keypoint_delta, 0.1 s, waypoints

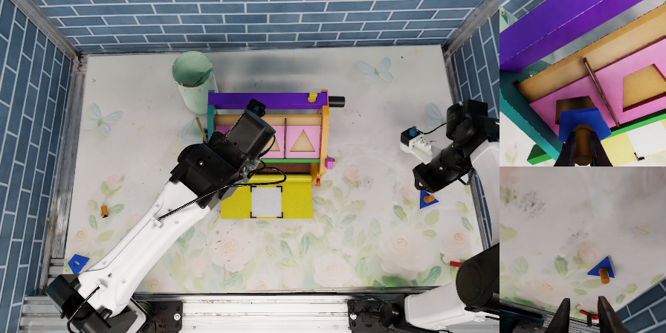R 408 760 161, 4 99 -13, 87 3 49, 26. L -47 653 216, 1 86 50, 88 23 -41, 14. Camera 868, -2 97 26, 100 2 0

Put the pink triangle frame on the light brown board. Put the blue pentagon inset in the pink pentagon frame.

R519505501507498490519495487 L497498503489492514513498502
